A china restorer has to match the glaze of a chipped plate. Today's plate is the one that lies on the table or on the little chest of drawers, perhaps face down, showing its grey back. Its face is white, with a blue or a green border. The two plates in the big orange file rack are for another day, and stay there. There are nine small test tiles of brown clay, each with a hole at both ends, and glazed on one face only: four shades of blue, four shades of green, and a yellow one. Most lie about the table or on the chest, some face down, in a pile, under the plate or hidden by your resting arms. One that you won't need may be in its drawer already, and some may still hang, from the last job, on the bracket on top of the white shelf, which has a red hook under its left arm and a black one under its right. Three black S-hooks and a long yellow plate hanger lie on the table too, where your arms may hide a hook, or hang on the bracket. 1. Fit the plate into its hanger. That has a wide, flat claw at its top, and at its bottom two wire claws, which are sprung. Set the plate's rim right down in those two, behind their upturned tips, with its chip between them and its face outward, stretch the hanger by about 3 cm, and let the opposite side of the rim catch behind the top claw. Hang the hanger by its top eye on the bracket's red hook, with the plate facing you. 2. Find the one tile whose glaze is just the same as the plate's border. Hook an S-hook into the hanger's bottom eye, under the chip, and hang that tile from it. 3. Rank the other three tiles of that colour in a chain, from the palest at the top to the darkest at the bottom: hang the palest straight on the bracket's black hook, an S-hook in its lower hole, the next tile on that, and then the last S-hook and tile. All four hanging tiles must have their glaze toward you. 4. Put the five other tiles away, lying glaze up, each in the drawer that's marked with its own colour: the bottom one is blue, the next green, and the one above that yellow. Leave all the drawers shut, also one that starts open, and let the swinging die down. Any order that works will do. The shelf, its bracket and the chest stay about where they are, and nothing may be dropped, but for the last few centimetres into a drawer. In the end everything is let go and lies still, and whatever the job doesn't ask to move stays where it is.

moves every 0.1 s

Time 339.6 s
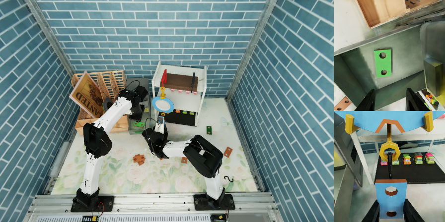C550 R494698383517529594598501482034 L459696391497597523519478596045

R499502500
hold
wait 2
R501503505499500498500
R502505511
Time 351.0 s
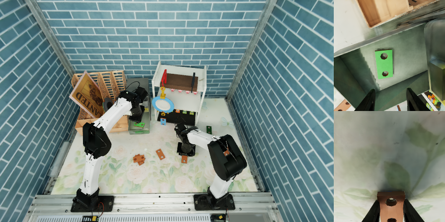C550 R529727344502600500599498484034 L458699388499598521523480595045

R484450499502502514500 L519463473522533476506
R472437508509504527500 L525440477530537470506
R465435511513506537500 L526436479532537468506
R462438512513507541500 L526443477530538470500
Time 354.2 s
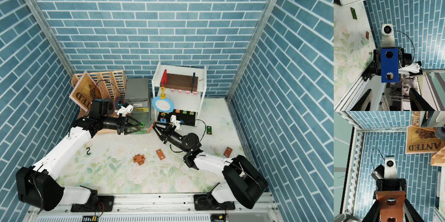C550 R484654352415475547478597511034 L471651345598521500521403487052

R499502500
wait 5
L510502502
L518502503499501501500
L523503505
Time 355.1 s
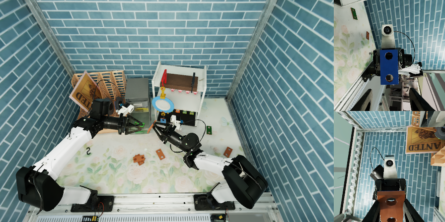C550 R484654352415475547478597511034 L472651345598521500521403487052

L523504505
L519505507499500500500
L516506505499500500500
L515507503
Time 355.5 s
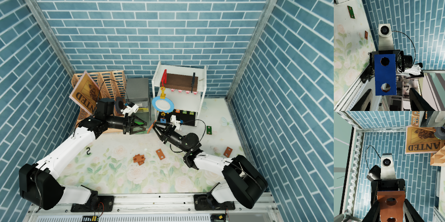C550 R484654352415476547478597511034 L478651345598522499521403486052

L514509502
L514511502497501501500
L513514502496501501500
L512515502496501501500
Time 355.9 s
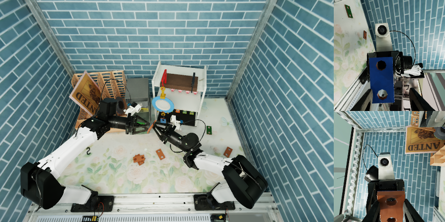C550 R484654352415476547478597511034 L481651345598521498521403486053

L509513502497500501500
L508512501497501501500
L507512500497501501500
L506512499497501501500
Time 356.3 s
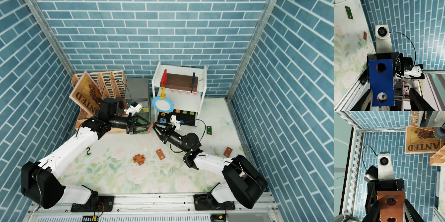C550 R484654352415476547479597511034 L482651345598521499521403486053

L506512499497501501500
L506512499497501501500
L506512499496502501495
R500498499 L505510498496502501495
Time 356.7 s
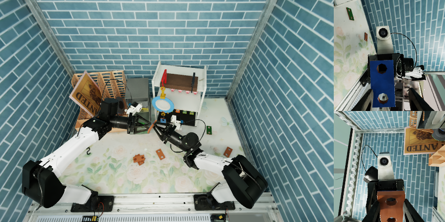C550 R484655353415477548480597510034 L482652347598522499521403486049

R500496499 L504508496496502501490
R499496497 L503506494497502500490
R499495497 L503504494497502500490
R499495497 L504501493498503500490
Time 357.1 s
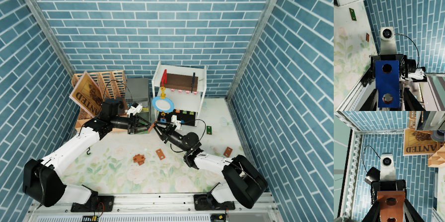C550 R485656353416477549480597510034 L482654347597523501523403487035

R499495496 L503500492498503500490
R498496496 L503499492498504499490
R498496496 L504498491498504499490
R498495496 L504498491498504499490
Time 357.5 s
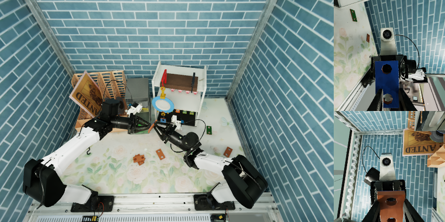C550 R485656354416478549480598509034 L482654348597523501523403487022

R499494495502499502500 L503499491498504499490
R499493495502498502500 L503500491497504500490
R499492495503498502500 L503500490497504500492
R499492495503498502500 L503501490497504500493
